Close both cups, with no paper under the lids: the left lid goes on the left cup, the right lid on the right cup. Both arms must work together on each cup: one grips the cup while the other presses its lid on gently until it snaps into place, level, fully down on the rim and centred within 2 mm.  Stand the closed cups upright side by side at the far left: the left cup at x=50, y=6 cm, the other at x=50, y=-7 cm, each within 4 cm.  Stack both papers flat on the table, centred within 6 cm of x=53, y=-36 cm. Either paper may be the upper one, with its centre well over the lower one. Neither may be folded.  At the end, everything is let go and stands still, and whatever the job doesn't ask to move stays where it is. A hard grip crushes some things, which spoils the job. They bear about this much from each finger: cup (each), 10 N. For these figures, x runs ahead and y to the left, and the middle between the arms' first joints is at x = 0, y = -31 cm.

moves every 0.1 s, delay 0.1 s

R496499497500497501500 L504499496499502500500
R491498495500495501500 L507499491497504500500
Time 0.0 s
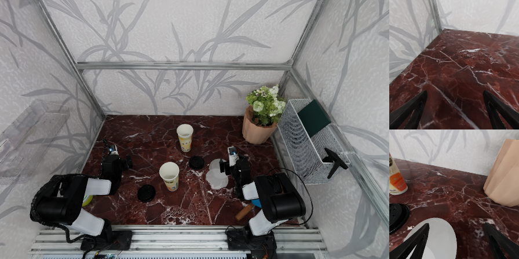C550 R547704377490538592598486516095 L398705377471547583595506529094

R481496488501489502500 L516497480494510500500
R472493483501483504500 L524494473492515500500
R464489479502479505500 L531495467489519501500
R459487478503476505500 L533500463486521501500
R466490481502480504500 L526508468485517502500
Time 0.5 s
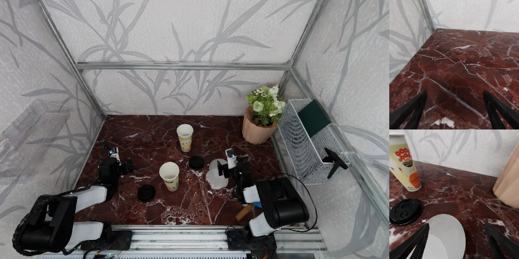C550 R540702372474537589594490531095 L406700369484551585599507514094

R466492480502479504500 L525513465483517502500
R464492479502478504500 L528514462482518502500
R468493481502481504500 L524510468485515502500
R466491479502480504500 L525505467486516501500
R465489478502479505500 L525505465485517502500
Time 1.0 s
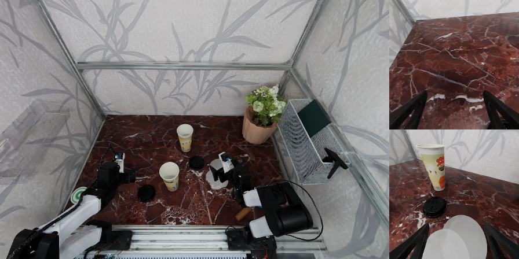C550 R529700366453534581586495551095 L415702357499563578599508494094

R470489480503481504500 L522501471488515501500
R468490478503480504500 L524495471489516501500
R466491476502478504500 L526495468488517501500
R470491479503481504500 L523495472490515501500
R469489479503480504500 L524494470490516501500
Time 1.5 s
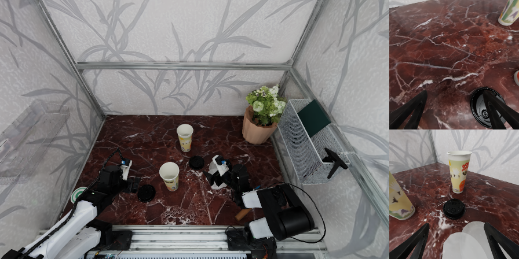C550 R517698359434531569572499569095 L425701346514573567596507472094

R466487478504479505500 L524495467488516501500
R470488481504481505500 L521494472490514501500
R467486480504479505500 L521492472491514500500
R464483480505478506500 L521493470490514500500
R459480478506475507500 L518493475492512500500
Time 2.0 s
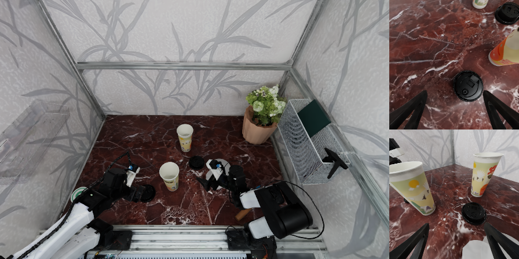C550 R507697352419528552555503583095 L433701335524581554589504455094

R461481478506476507500 L513492482494509499500
R469483482505480506500 L506493489496504499500
R474483484505483506500 L503493494
R478484487505485506500 L503492497
R480486489504487505500 L503491499
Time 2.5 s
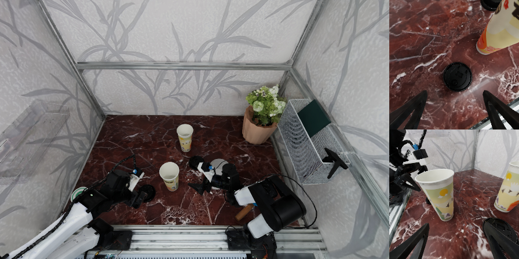C550 R496694345409522534536504593095 L436701330527584547585502448094

R483488491504489504500 L503490500
R485488492504490504500 L503490501
R488489493503492504500 L503490501
R488490494503493503500 L503492501
R488490494503493503500 L502496500
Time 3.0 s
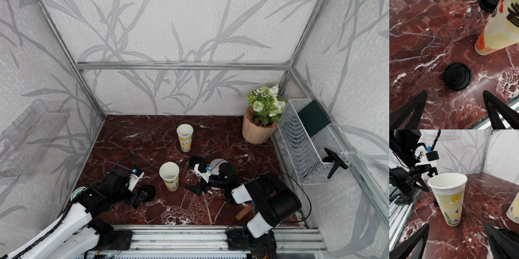C550 R492693342405519524525504597095 L436699331528583547585501447094

R487490494503493503500
R490492495502494503500
R492492497502495503500
R495492499502496503500
R495492499502497503500
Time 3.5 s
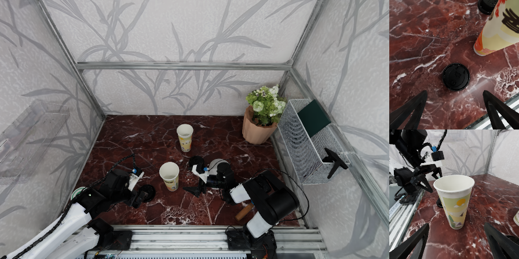C550 R489692341404518520520503598095 L436699330529584547585501447094

R496492499502497502500
R496492500502498502500
R496494500
R497496499
R499498499
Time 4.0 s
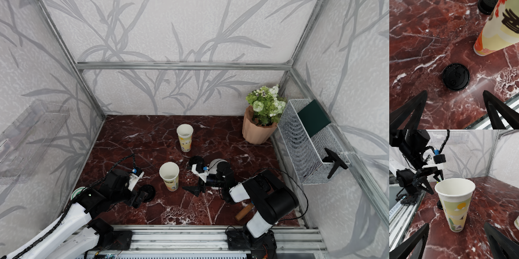C550 R489690341403516518519502598095 L436699330529584547585501447094

hold
hold
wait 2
R497501501500500502500 L502503502500500500495
R494502502501500504500 L503507504500500500495
R487503503501500506500 L507517508501500500495
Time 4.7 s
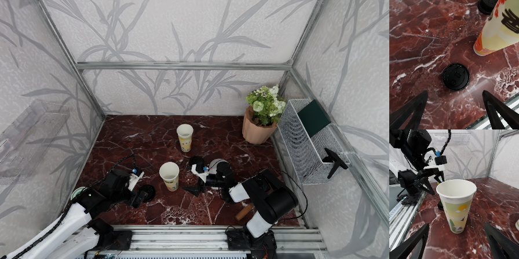C550 R488691341403514517518502598095 L437699330529583547585500447090

R480501503502501508500 L509527512501500500495
R475495506503502508500 L509536512500499500495
R474492509504503508500 L508535512
R482490510504504506500 L507522511503499499500
R485493510503505505500 L505514510505499498500
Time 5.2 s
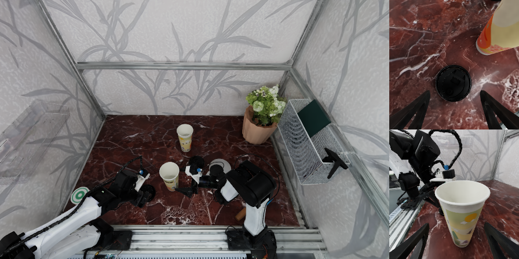C550 R478692341401507514514502599095 L440711333528586543584499446084

R486497508501505503500 L502512508505499499500
R485499508500504503500 L499516504503498500500
R489501507500504502500 L497516501
R492501507500504501500 L497514501
R493502506500504501500 L496512501
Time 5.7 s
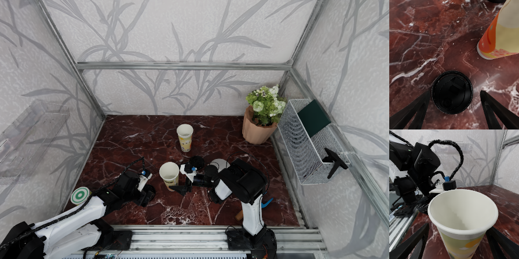C550 R473691342401503515515501599095 L442713335530583546584499446084

R492502505500503501500 L496514499
R491503505499503501500 L495514498
R494503505499503500500 L495513498
R495502505499503500500 L495513498
R496503505499503500500 L495513497
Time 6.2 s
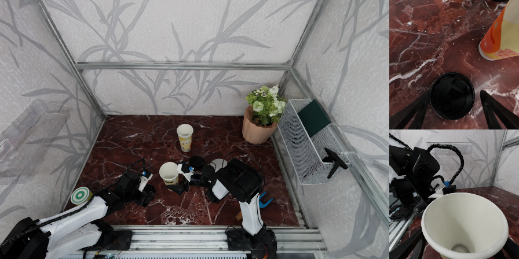C550 R470690343401502515515501599095 L442715336531583547584499446084

R498504504499503500500 L494512497
R499505504499503499500 L494510497
R500504503499503499500 L494509497
R500504503499503499500 L494509496
R500504503 L494509496
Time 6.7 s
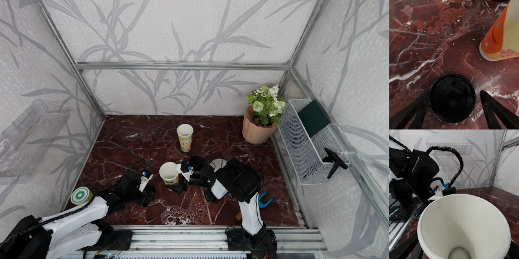C550 R469690343401501516516501599095 L442716336531582548584500446084

R501504503 L494508496
R501504502 L497504499
R501503501 L498502500
R501503500
R501502499
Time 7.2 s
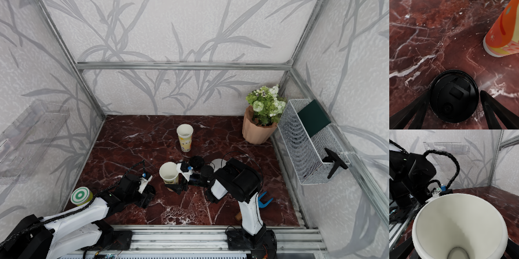C550 R469691344402502518518501598095 L441718335529583547585501447084

R501502499
R501502499
R501502499
R500502499
R500502499
R501502499
R501502499
R500502499
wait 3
R500500500500500500495 L500500499500500500495
R500500500501500500495 L500500499500501500495
R500500500501500500495 L500500500500500500495
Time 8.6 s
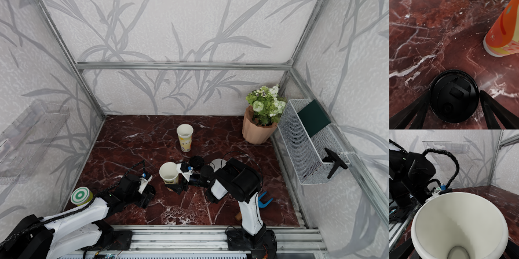C550 R469691344402502518518502598092 L441718335529583547585501447081

R500500500501500500495 L500499500500500500495
R500499500501500500495 L501499500500500500495
R500499500501500501495 L501499500500500500495
R500499500501500501495 L500499500500500500495
R500499500501500501495 L500499501500500500495
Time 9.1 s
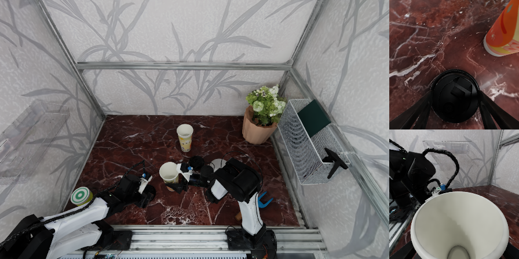C550 R469692344402503518519502598083 L441719335529583547585501447073

R500497500 L500499501500500500495
R500496500 L500499500500500500495
R500496500 L501499500500500500509
R500498500
hold
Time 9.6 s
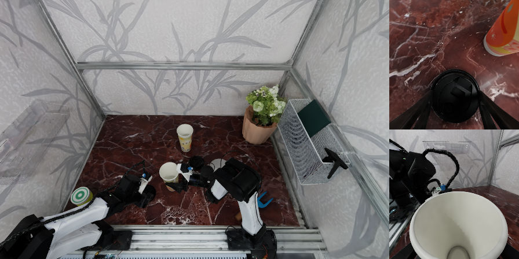C550 R469692344402502518518502598079 L441719335529584547585501447073

hold
hold
R500498500 L500496501
R500496500 L500494501
R500489500 L499485502
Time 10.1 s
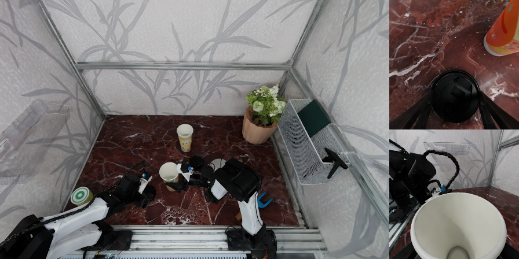C550 R469691344402501518518501598079 L441719335529584547585501447073

R499483500 L499477503500501499500
R493478506 L493468508501504499500
R486478512 L485465509500506500500
R485484513 L485474505498508501500
R478488519499501499500 L485477503497512501500
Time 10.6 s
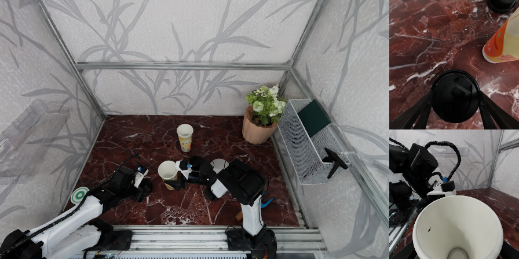C550 R466686346402501518518501598079 L436706340528582550586501449073

R474491523 L484478503497515501500
R468492529499503499500 L480472507498516501500
R466499531498504498500 L482469509499519500500
R466505531497504497500 L483470508498521499500
R466505532497504497500 L484471506498521499500
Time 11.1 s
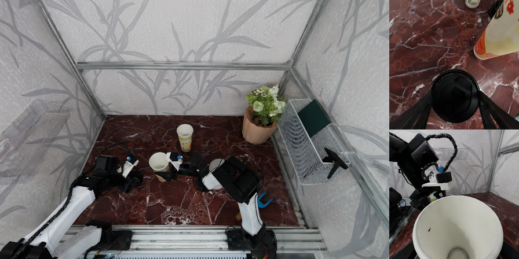C550 R455683355402500519519500598079 L426694346531583546581502441073

R477503524498503498500 L493481500498518498500
R477502524498503498500 L494480500499518498500
R474501525498503498500 L491479502498518497500
R466499531499503499500 L483471509499517497500
R475500523499502499500 L491478506500514497500
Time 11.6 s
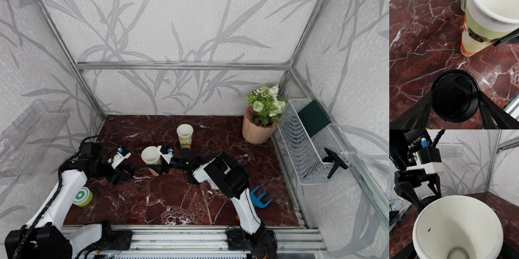C550 R444683365402500521521500598079 L417684351537584539572501431073

R476501523498503498500 L493479502500515497500
R475502524498503498500 L491478501498516496500
R467500530498503498500 L484471508499516496500
R476500522498502498500 L490479505499513496500
R476502523498502498500 L494481502499513495500
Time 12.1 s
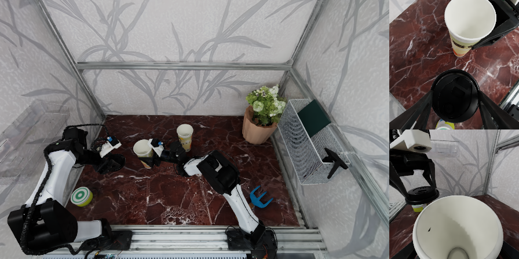C550 R434683373403500523523500597079 L409675356540584536564503423073

R473503525498503498500 L494480502498513495500
R467501530498503499500 L487474508498513495500
R465503531498503498500 L489478512499512495500
R465504531497503497500 L496486511498511494500
R470505528497503497500 L502492507497509493500
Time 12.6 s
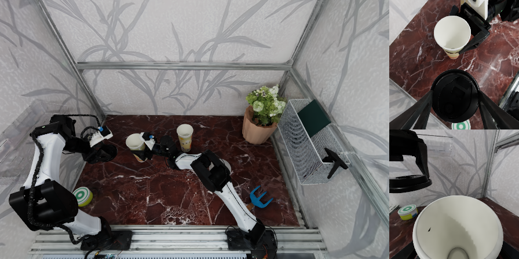C550 R421683385403499525525500597079 L402665363543585531553504415073

R477510523497503497500 L506498512497506493500
R482515518497503496500 L508501518498504494500
R488519512497502497500 L509504523498503494500
R493520507497501497500 L510505527499502494500
R497517503 L509505528499501494500
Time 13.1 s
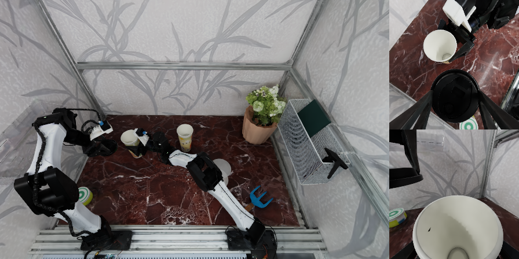C550 R415689391404502527527501596079 L402666370545585527549502413073

R498510503 L508504527499500495500
R498505503 L507502523500500495500
R498502503 L506502519500500495500
R498499503 L506503515499500495500
R498497503 L506503514499500495500
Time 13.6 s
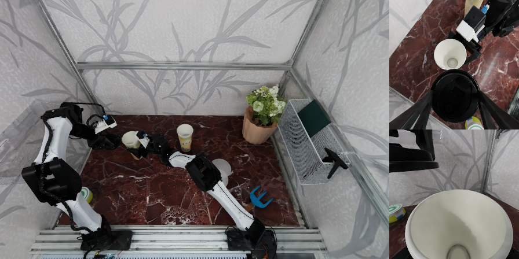C550 R415693391404504527527502596079 L402667378546585528549502413073

R498495503 L506503513499500495500
R498496502 L506503512499500495500
R498497502 L506503512499500495500
R499499501 L506503512499500495500
L506504510499501495500
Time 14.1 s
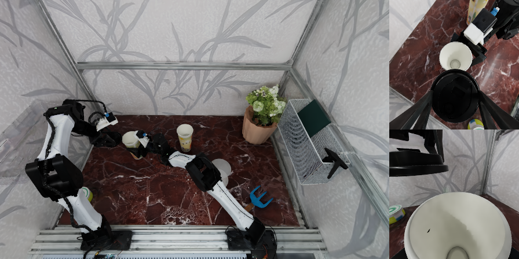C550 R414692391404503527527502596079 L402667382546584528549502413073

L506503506499501496500
L506503504499501496500
L506502503499501496500
L505502503499500496500
L505502503499500496500
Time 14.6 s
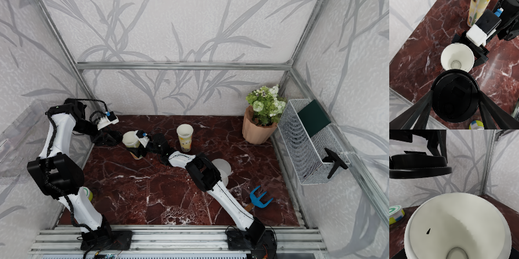C550 R414692392404503527527501596079 L403667383546584528549502413073

L505503502499500496500
L505502501500501496500
L503500501
hold
hold
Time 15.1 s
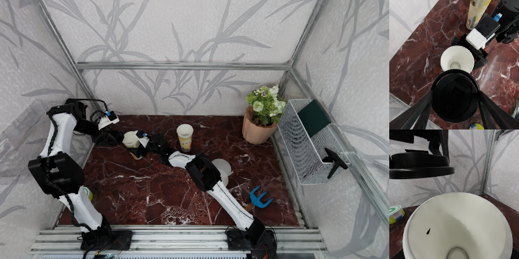C550 R414692391404503527527502596079 L404668384549583527549499413073

hold
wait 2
L503502501
R500501500 L507503503
R500502500 L515506507
R500504500 L523508510
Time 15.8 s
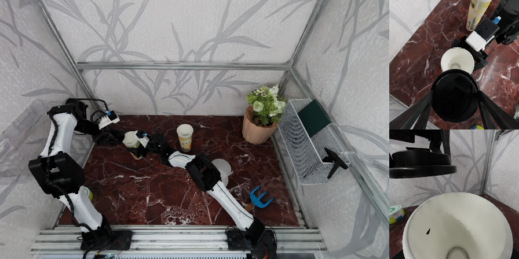C550 R414692391404503527527502596079 L406668385550582528548500412073

R500504500 L528511512
R500503500 L529512514498498501500
L523513514498497501500
R500498500 L517514513498496502500
R500497500 L508515508498496502500
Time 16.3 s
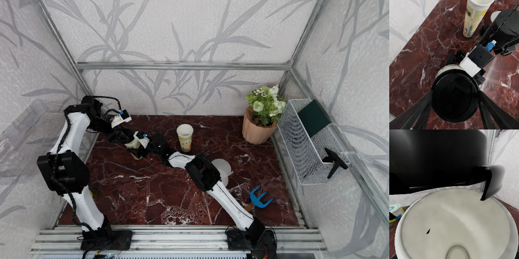C550 R414694392404504527527502596079 L417671389551582526547499412073

R500497500 L505515505498497501500
R500498500 L502514502
R500498500 L500514501
R500498500 L499514500
R500498500 L498514500499498502500
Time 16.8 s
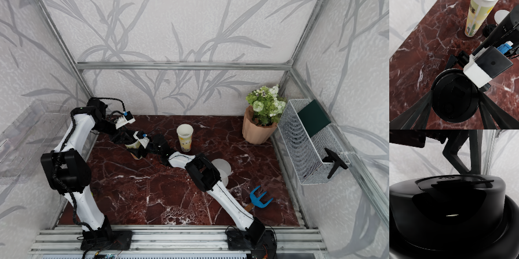C550 R414694392404504527527502596079 L419675391551582526548498412073

R500498500 L498513498498498502500
R500498500 L497513496497498503500
R500498500 L496514494496498504500
R500498500 L495516493495498504500
L495518492494498505500
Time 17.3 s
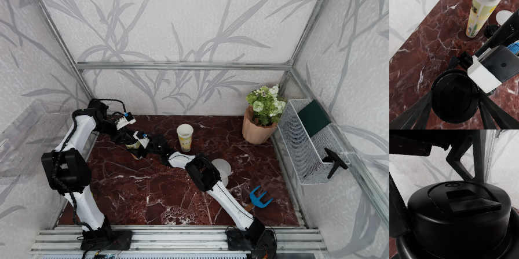C550 R414694392404504528528502596079 L419677392552581527548499412073

L494518492494498505500
L494519491493498505500
L494519491493498505500
L494519491493498505500
L494519491493498505500
L494519491493498505500
L494519491493498505500
L494519491493498505500
L494519492493498505500
L494519492493498505500
L494519492493498505500
L494518492493498505500
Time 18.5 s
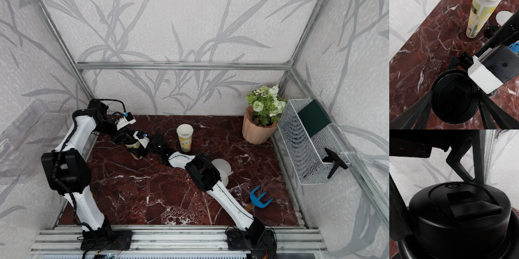C550 R414693392404503528528502596079 L420677392552581528548499412073

L494518492493498505500
L495518492493498505500
L495518492493498505500
L495518492493498505500
L494518492493498505500
L494518492493498505500
L494518492493498505500
L494518492493498505500
L495518492493498505500
L495516493494498504500
L495514493494498504500
L496509494495498504500
L497504496497498503500
L497502496497498503500
L497500497498498503500
L497501497497498503500
L497502497497498504500
L496505496496498504500
L495507494496498504500
L495510493495498504500
L494513493494498505500
L494514492494498505500
L493517491493498505500
L493520490492498505500
L493520490492498505500
L493520490492498505500
L493520490492498505500
L493520490492498505500
L493520490492498505500
L493520490492498505500
L493520490492498505500
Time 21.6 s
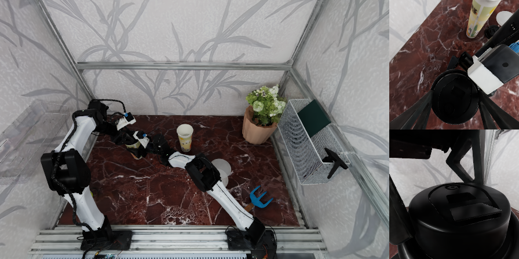C550 R414693392404503527527502596079 L420677392552581528548500412073

L493520490492498505500
L493520490492498505500
L493520490492498505500
L493520490491498505500
L493520490491498505500
L493520490492498505500
L493520490491498505500
L493520490491498505500
L493520490491498505500
L493520490491498505500
L493520490491498505500
L493520490492498505500
L500500500500500500500
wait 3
L499500500
L499498500
L499495500498499502500
L499491500498499503500
L499490500498499503500
L499489499498498502500
L499489499
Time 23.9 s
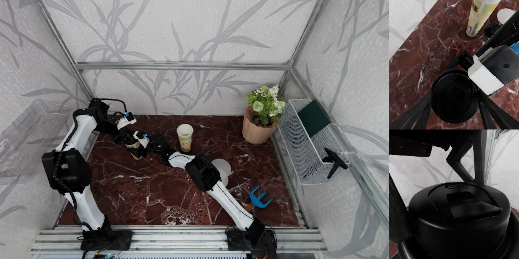C550 R414693392404503527528502596079 L419677391549583526548499412073

L500489500
L501489500
L501489500
L501489501
L501489501
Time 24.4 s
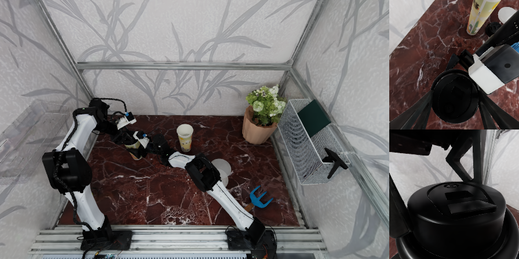C550 R414693391404503527527502596079 L419677391548584525549498413073

L501491502
L501493502
L501495502
L501495502
L501496502
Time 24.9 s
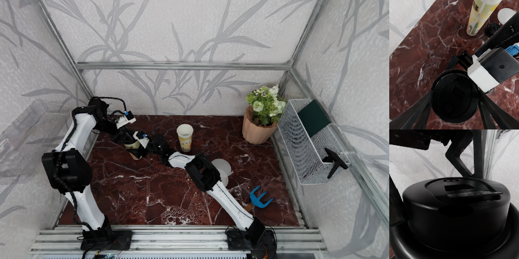C550 R414693391404503527527502596079 L419675391548584525550497413073

L501496502
L501496502
L501496501
L501497501
L501497500
L501497500
L501497500
L501498500
L500498500
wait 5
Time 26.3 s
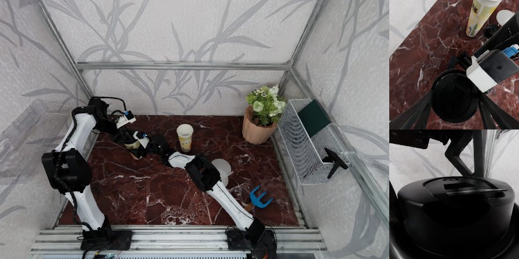C550 R414693391404503527527502596079 L419675391549583526550498413073

hold
hold
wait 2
R500500500500500500506 L500502500
R500500500500500500505 L500504500
R500498500 L500507500
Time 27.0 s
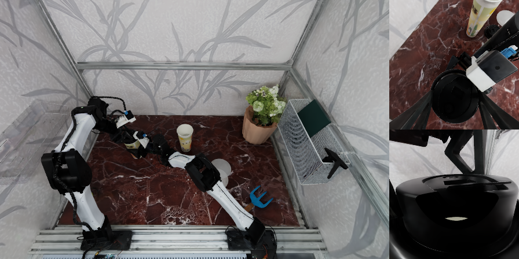C550 R414693391404503527527502596083 L419674391549583526550498413073

R500497500 L499510499
R500496500500500500495 L499511498
R500494500500500500495 L499510499
R500494500500500500495 L500506500
R500493500 L500504499
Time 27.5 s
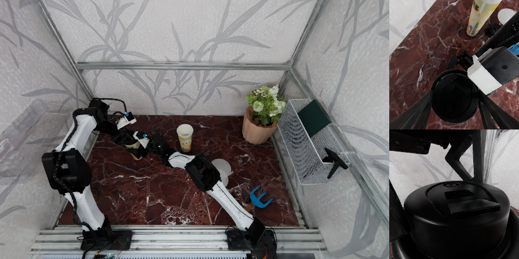C550 R414694391404504527527502596079 L419677391549583526550498413073

R500492500 L500503499
R500491500 L500503498
R500491500 L499505498499500501500
R500490500 L499507497498500501500
R500489500 L498510496497500502500
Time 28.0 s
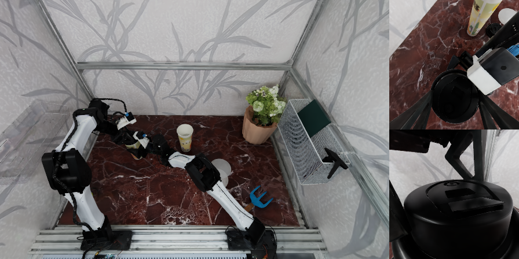C550 R414694391404505527527502596078 L419677391549583527550499413073

R500488500 L497512495496500502500
R500488500 L497512495495500502500
R500487500 L497513495495500502500
R500486500 L497514495495500502500
R500486500 L497514495495500502500
R500486500 L497514495495500502500
R500486500502500502500 L497514495495500502500
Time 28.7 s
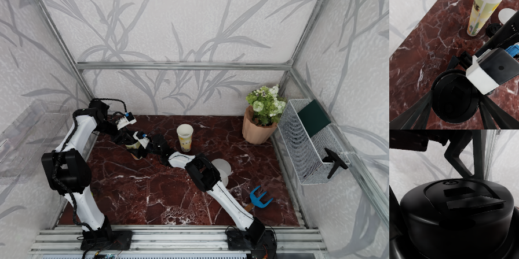C550 R414694391404505527527503596078 L419677391549583527550499413073

R500489500 L497514495495500502500
R500494500 L497514495495500502500
R500496500 L497514495495500502500
R500496500 L497514496495500502500
R500496500 L497513496495500502500
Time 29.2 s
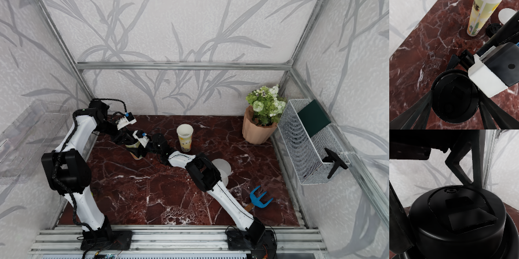C550 R414692391404504527527502596078 L419677391549583527549499413073

R500496499 L497513497495500502500
R500496500 L498512497496500502500
R500496500 L498512497495500502500
R500496500 L498512497496500502500
R500496500 L497512497496499502500
R500497500 L497512497496499502500
R500497500 L497512497496499502500
R500497500 L497512497495499502500
R500497500 L497512497495499502500
R500497500 L497512497495499502500
R500497500 L497512497495499502500
R500497500501500501517 L497512497495499502490
R500497500501500501517 L497512497495499502490
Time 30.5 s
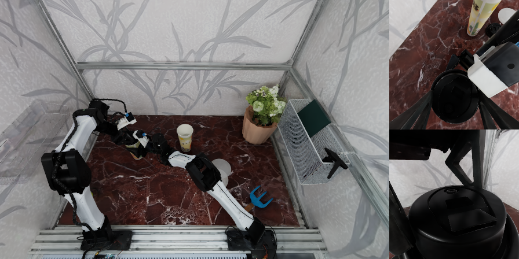C550 R414692391404504527527502596081 L419677391549583527549499413073

R500500500500500500510 L497512497495499502490
R500509500 L497512497495499502490
R499516500497500497500 L497512497495499502490
R499517500497500497500 L497512497495499502490
R501516500497500497500 L497510497496499501490
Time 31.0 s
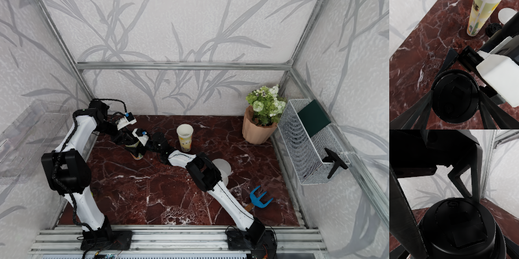C550 R414687391404500527527500596094 L419677391549583527549499413072

R503516500497500497500 L497509498496499501490
R513515497497500497500 L498506498498500501490
R523514493497500497500 L499503499499500500490
R535510489498500497500 L499500499
R542495490 L500497500
R536485493503500503500 L501496500
R535482489504500504500 L500491500
